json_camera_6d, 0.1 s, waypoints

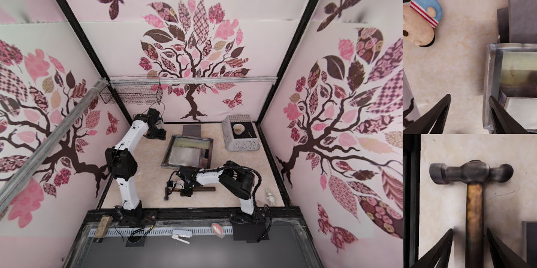R -118 357 858, -44 62 65, -4 -74 67, 60. L -282 28 921, 5 42 91, 99 10 -10, 68. Camera 899, -1 -65 -76
{"right": {"position": [-0.118, 0.357, 0.858], "rotation": [-0.898, -0.269, -0.349, -0.041, -0.737, 0.675], "gripper": 0.060}, "left": {"position": [-0.282, 0.028, 0.921], "rotation": [0.138, -0.900, 0.413, 0.989, 0.105, -0.102], "gripper": 0.068}}

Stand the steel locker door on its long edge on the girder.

{"right": {"position": [-0.121, 0.314, 0.816], "rotation": [-0.886, -0.289, -0.362, -0.025, -0.750, 0.661], "gripper": 0.060}, "left": {"position": [-0.283, 0.028, 0.921], "rotation": [0.138, -0.899, 0.417, 0.989, 0.104, -0.103], "gripper": 0.069}}
